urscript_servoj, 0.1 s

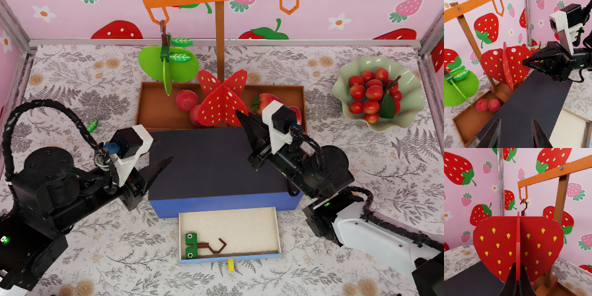R joints 32 88 36 59 -14 1, 356 -38 267, 70 71 12, 71 -70 1, 3. L joints -28 52 48 -14 19 14, 263 106 303, 64 -71 -30, -76 -64 -12, 34. Camera 5 -6 867, 43 1 -90, 0 -100 -1
servoj([0.5562, 1.5379, 0.6363, 1.0275, -0.2406, 0.0197]) # right
rq_move(248) # right
servoj([-0.4862, 0.9156, 0.8335, -0.2436, 0.3331, 0.2467]) # left
rq_move(164) # left

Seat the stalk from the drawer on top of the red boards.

rq_move(255) # right
servoj([-0.5003, 0.9032, 1.0323, -0.7802, 0.3214, 0.4309]) # left
rq_move(163) # left
